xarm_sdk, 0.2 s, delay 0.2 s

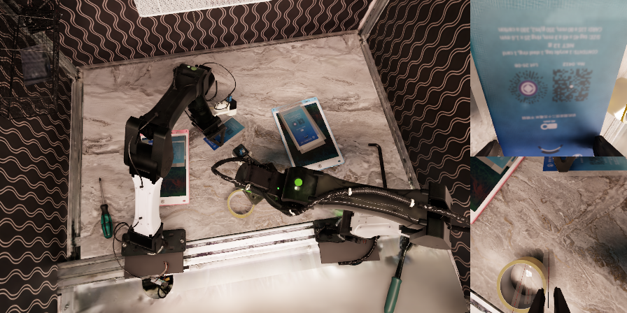R 151 -6 160, 38 32 -87, 59 -81 -4, 10. L 317 95 76, -42 -26 -87, -71 -51 49, 75. Camera -25 36 918, 31 -1 -95, -7 -100 -2
right.set_servo_cartesian([151.0, -5.8, 159.8, -177.1, -29.6, 34.6])
right.set_gripper_position(88)
left.set_servo_cartesian([317.1, 94.9, 76.3, 150.5, 1.5, -55.2])
left.set_gripper_position(690)

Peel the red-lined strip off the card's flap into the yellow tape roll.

right.set_servo_cartesian([98.5, -0.8, 162.6, -180.2, -27.6, 34.8])
right.set_gripper_position(24)
left.set_servo_cartesian([316.0, 96.1, 76.9, 150.5, 1.7, -55.4])
left.set_gripper_position(570)
